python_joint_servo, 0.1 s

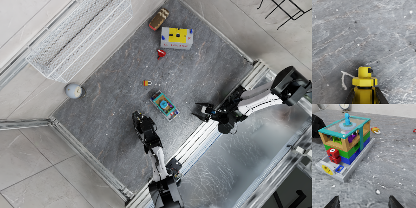R joints 90 74 7 24 61 39, 145 -90 72, 87 37 -32, 39 -92 0, 60. L joints -26 95 32 16 -11 -10, 349 169 20, 68 -12 -72, -19 -98 -2, 24. Camera 289 91 928, 5 -5 -100, -73 -68 0
right.servo_j([1.578, 1.284, 0.123, 0.421, 1.061, 0.674])
right.gripper.move(0.060)
left.servo_j([-0.449, 1.661, 0.564, 0.274, -0.196, -0.178])
left.gripper.move(0.024)

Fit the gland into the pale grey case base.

right.servo_j([1.511, 1.150, 0.206, -0.017, 0.871, 0.525])
left.servo_j([-0.454, 1.578, 0.580, 0.155, -0.191, -0.191])
left.gripper.move(0.000)
